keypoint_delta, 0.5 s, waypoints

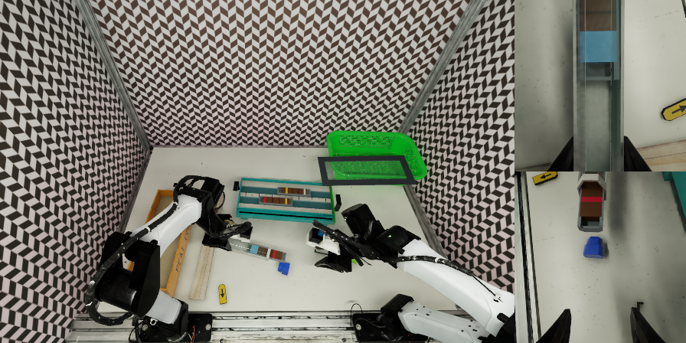R 190 757 298, -61 79 11, 20 1 98, 48. L -82 781 349, 40 91 -10, -25 1 -97, 37. Camera 883, 0 77 63, 100 -1 0

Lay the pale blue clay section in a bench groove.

R429477501507507505517505511 L500500499503500513497500489
